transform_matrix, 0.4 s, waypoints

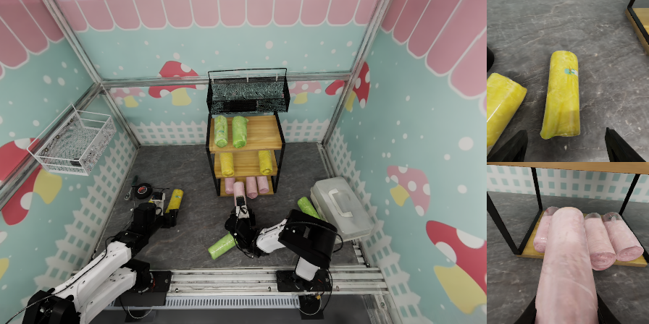R 275 -68 82, 93 11 -35, 13 -99 3, 41. L 259 256 78, 76 -8 -65, -7 -100 4, 76. Camera -143 -94 893, 64 1 -77, 0 -100 -2
right matrix: 0.342 0.128 0.931 0.275 0.069 -0.991 0.111 -0.068 0.937 0.026 -0.348 0.082; gripper: 0.041
left matrix: 0.647 -0.071 0.759 0.259 -0.013 -0.997 -0.082 0.256 0.762 0.043 -0.646 0.078; gripper: 0.076

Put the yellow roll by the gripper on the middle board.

right matrix: 0.324 0.068 0.943 0.283 0.037 -0.998 0.059 -0.073 0.945 0.015 -0.326 0.083; gripper: 0.000
left matrix: 0.604 -0.097 0.791 0.262 -0.061 -0.995 -0.076 0.262 0.794 -0.002 -0.607 0.076; gripper: 0.077
